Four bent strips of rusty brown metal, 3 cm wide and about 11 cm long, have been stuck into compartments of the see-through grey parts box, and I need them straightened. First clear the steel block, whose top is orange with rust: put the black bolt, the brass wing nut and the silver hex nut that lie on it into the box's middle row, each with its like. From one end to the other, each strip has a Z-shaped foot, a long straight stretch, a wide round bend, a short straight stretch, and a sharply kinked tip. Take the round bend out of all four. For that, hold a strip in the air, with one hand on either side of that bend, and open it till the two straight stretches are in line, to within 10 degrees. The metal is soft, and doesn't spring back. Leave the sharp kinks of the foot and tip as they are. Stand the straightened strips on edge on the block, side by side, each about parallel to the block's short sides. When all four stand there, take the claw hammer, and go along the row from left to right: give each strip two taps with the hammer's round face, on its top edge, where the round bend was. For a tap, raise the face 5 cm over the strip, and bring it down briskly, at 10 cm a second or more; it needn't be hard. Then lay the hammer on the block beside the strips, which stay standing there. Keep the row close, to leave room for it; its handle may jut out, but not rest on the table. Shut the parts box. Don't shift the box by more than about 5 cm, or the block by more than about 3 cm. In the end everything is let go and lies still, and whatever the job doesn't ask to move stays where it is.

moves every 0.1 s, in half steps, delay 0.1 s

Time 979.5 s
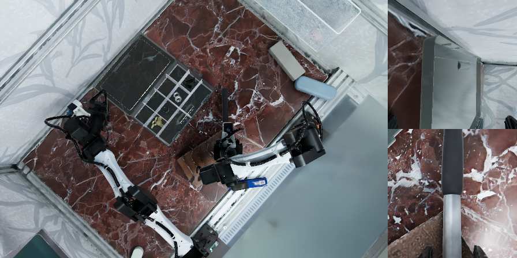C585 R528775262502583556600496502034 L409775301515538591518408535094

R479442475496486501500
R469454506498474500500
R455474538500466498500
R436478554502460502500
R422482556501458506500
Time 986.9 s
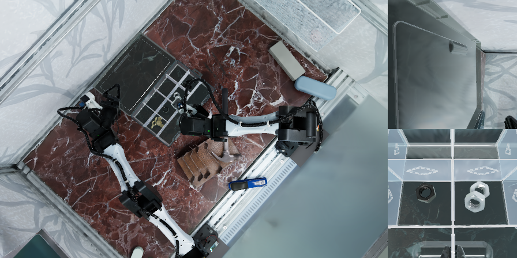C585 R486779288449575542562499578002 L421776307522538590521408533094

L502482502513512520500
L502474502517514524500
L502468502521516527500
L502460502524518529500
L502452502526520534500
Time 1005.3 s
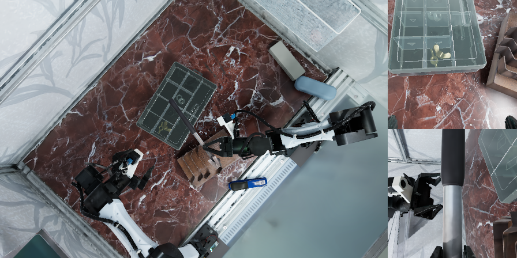C585 R505751253402518496518598509017 L452749241548566557581491442094

R506564499499502506490
R508544501499502508490
R516512504503502496490
R522488505506500483490
R522448505508500483490
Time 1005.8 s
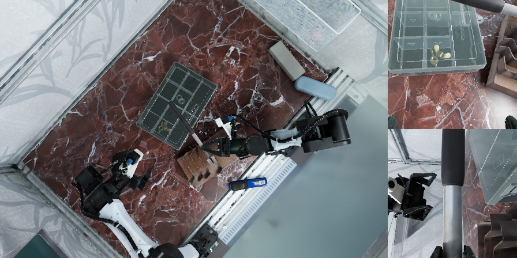C585 R504757252401513496513599506017 L452749241548566557581492442094

R514416504506500489490
R504430501506500489490
R500462498506500485490
R502544498507500481490
R502600498507500481490
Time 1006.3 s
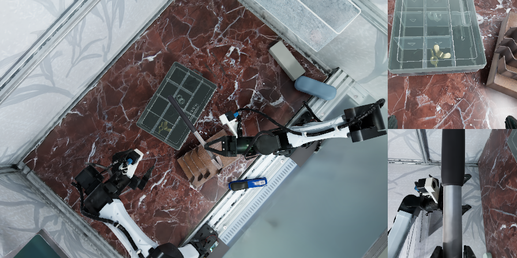C585 R505735253400506496506600505017 L452749241548566557581492442094

R502622498506500485490
R508626499506500487490
R510600499505500495490
R508572499501500504490
R506542499501500508490
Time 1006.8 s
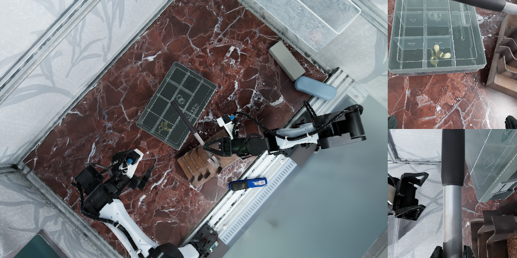C585 R505758253402519496519598507017 L452749241548566557581492442094

R514508502504500497490
R522480505508500483490
R522434505508500485490
R512396504505500493490
R502430500506500489490
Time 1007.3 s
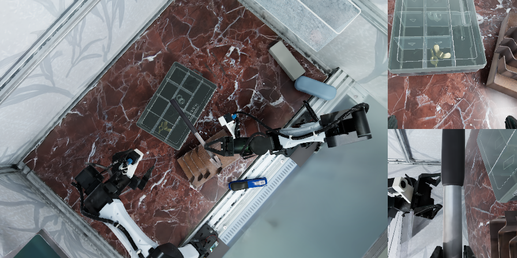C585 R506747253401511496511599505017 L452749241548566557581492442094

R500484500509500481490
R504550499515502466490
R508576501518504458490
R515572506522510455490
R519556507524514455490
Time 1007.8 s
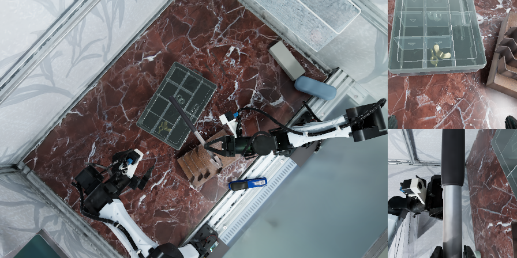C585 R506741253402517497517598508017 L452749241548566557581492442094

R527548510528516453490
R532552516531518450490
R537562525532520444490
R542570530532520440490
R548570531533522438490
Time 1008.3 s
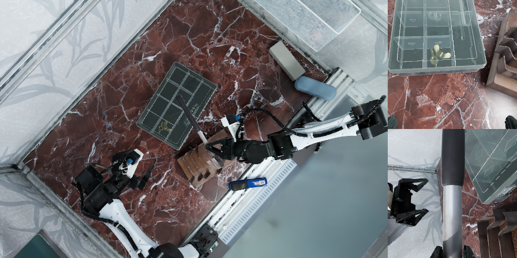C585 R508746254408539507540590518017 L452749241548566557581492442094

R552572531533522434490
R556574532531524432490
R562574536532524430490
R570570538532526430490
R576564538534526430490
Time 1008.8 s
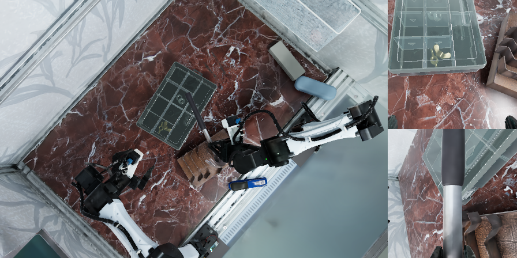C585 R512753255425563520566572522017 L452749241548566557581492442094

R584560537534526428490
R589554540536524430490
R585544542534520440490
R589538544534518442490
R587532544533518446490
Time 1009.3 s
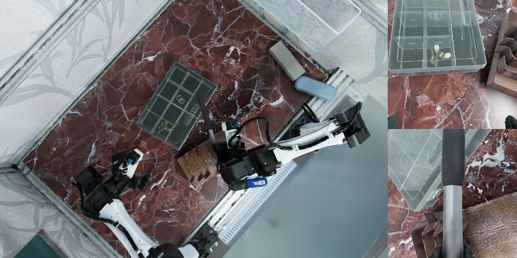C585 R516758255447579531585550518017 L452749241548566557581492442094

R583528541533516446490
R582526539535512448490
R583524541536514440490
R587520542538516430490
R583516541538518424490
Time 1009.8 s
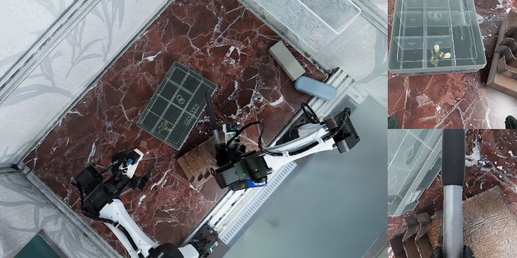C585 R519761254462585537593535513017 L452749241548566557581492442094

R587514544537518420490
R593512547534514426490
R596506551533510434490
R600500554532506442490
R596496555531504448490
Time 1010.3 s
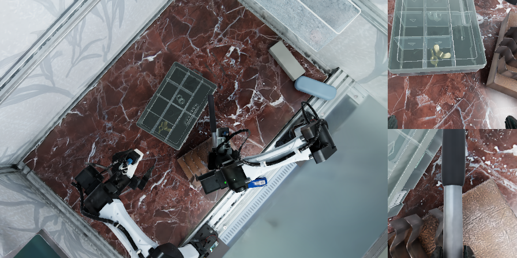C585 R517763252481589542598518506017 L452749241548566557581492442094

R592498553531502452490
R590498552528502453490
R588500552528502453490
R588500552528502453490
R584498550528500455490
